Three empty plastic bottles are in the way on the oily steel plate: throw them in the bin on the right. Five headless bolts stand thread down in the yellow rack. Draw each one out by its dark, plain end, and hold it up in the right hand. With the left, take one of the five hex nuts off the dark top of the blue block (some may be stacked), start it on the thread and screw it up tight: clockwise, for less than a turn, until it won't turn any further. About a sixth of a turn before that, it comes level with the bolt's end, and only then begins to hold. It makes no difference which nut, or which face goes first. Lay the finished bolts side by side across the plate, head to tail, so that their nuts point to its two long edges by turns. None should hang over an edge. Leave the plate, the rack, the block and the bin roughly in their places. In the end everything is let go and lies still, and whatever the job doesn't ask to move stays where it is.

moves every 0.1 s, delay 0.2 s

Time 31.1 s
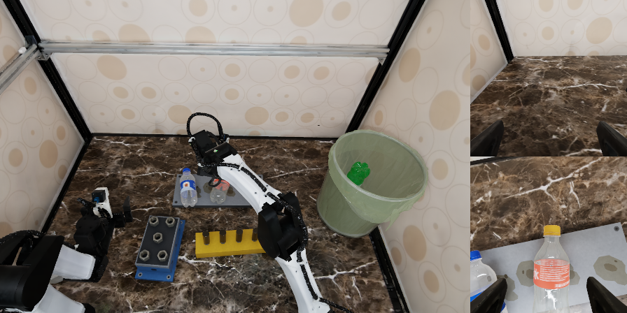C550 R494696391509584553598502480085 L405699364488520597599507511096

R497532496493499501500
R497527498495499501500
R498530498495499501500
R499532498495499500500
R499533498495499500500
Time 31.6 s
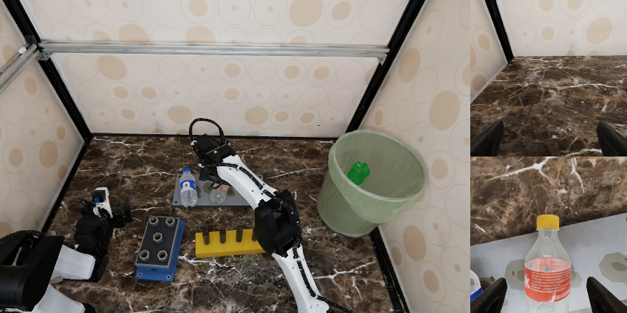C550 R495704390509588546598500480085 L405699364488520597599507511096

R498531499496500500500
R498529499496500500500
R499527498495500500500
R500527497495499499500
R500528497495499499500
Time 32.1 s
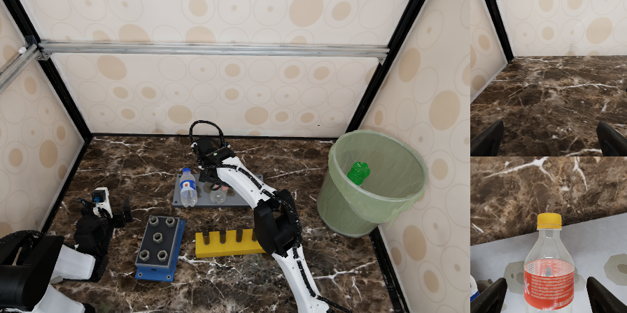C550 R495706390509588546598501480085 L405699364488520597599507511096

R500528497495499499500
R500527497495499499500
R500524497495499499500
R500516498496499500500
R501506499
hold
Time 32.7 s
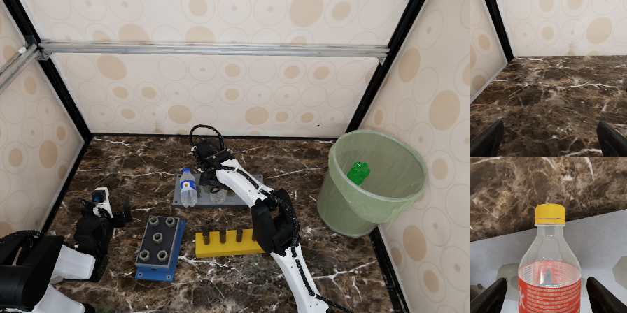C550 R495712389509590543598500480085 L405699364488520597599507511096

R500497501
R499496500
R499496500
R499496500
R499496500
R500496500
R500496500
R500496500
R500496500
R500496500
R500496500
R500496500
R500497501
R500497501
R500497501
R500497500501500500495
R500497500501500500495
R500497500501501500495
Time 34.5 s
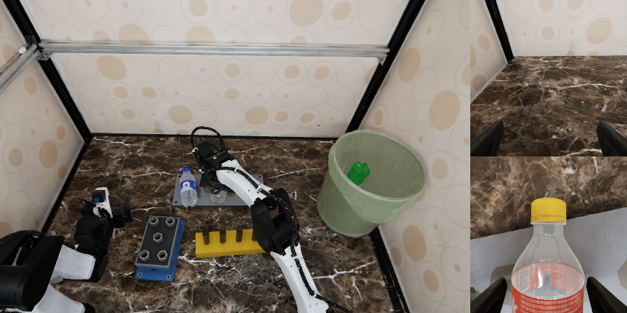C550 R495714389508591541598500480085 L405699364488520597599507511096

R501497501501501500495
R501497501501501500495
R501497501501501500495
R501497501501501500495
R501497501501501500495
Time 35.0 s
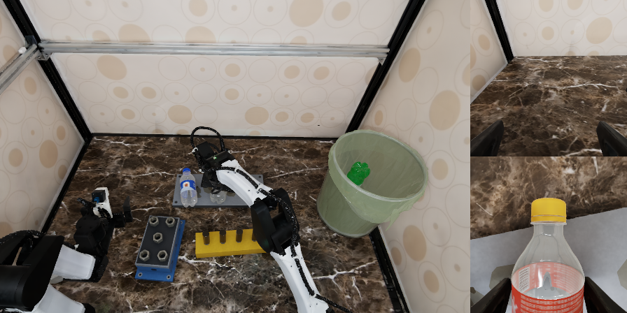C550 R495714389508591541598500480076 L405699364488520597599507511096

R501498501501500500495
R501499501500500499495
R501500500500500499495
R500501500500500499495
R500501500500500499495
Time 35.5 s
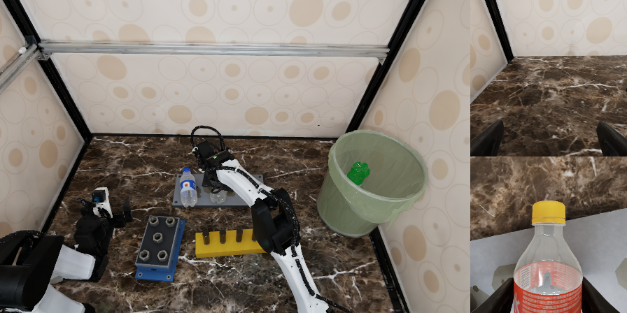C550 R495713389508590542598500480067 L405699364488520597599507511096

R500501500500500500495
R500502500500500500495
R500502500499500500495
R500502500499500500495
R500502500499500500495
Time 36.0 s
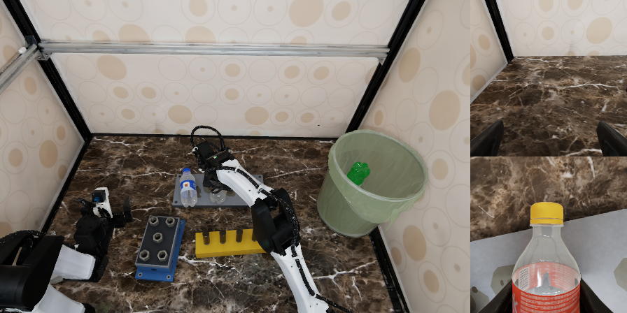C550 R495713390509590542598500480059 L405699364488520597599507511096

R499502499499500500508
hold
hold
hold
R499502501
